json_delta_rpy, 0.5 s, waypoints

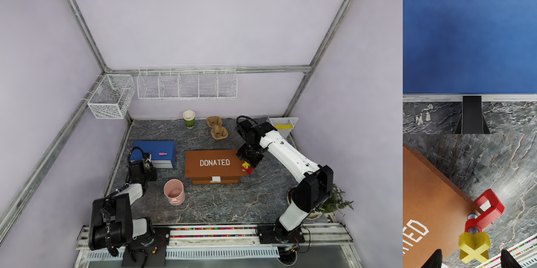R 279 -166 176, 1 1 -100, -71 -71 -2, 57. L 322 337 42, 73 -1 -69, -1 -100 0, 9. Camera -115 52 888, 63 0 -77, -1 -100 -1

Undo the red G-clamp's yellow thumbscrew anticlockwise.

{"right": {"position": {"x": -1.0, "y": -2.5, "z": -10.7}, "rotation": {"roll": -0.4, "pitch": 0.3, "yaw": 0.0}, "grip": 0.61}, "left": {"grip": 0.04}}
